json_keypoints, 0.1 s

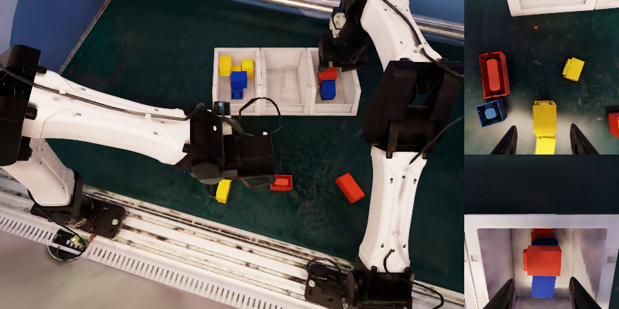R 509 -164 82, 20 8 -98, 27 -96 -2, 53. L 184 26 82, 47 7 -88, 20 -98 3, 52. Camera -87 -78 699, 42 13 -90, 28 -96 -1
{"right": {"points": [484.9, -173.4, 199.2, 498.9, -129.2, 82.7, 518.6, -199.3, 81.2]}, "left": {"points": [127.9, 17.9, 188.0, 191.0, -9.1, 83.1, 176.6, 61.8, 81.1]}}

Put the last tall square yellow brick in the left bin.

{"right": {"points": [477.7, -174.3, 235.5, 499.1, -129.0, 120.7, 518.6, -198.3, 119.5]}, "left": {"points": [127.0, 12.1, 179.2, 192.7, -11.9, 75.3, 178.2, 58.6, 74.8]}}
